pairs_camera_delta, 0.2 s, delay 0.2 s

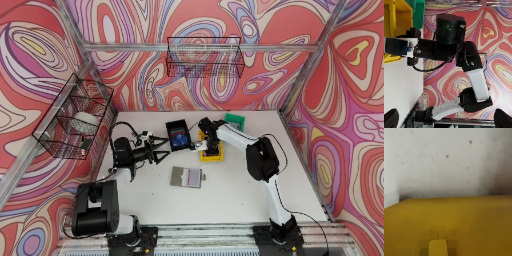R 96 136 993, -6 54 84, -6 -84 54, 14. L -114 85 795, 94 -24 25, 3 -66 -75, 91. Camera 878, 0 -64 -77

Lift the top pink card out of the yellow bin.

R: position x=+1 y=+4 z=+3 rotation rx=-0.2 ry=+0.4 rz=+0.4 grip=-1 | L: position x=+0 y=+0 z=+0 rotation rx=+0.0 ry=+0.0 rz=+0.0 grip=+1
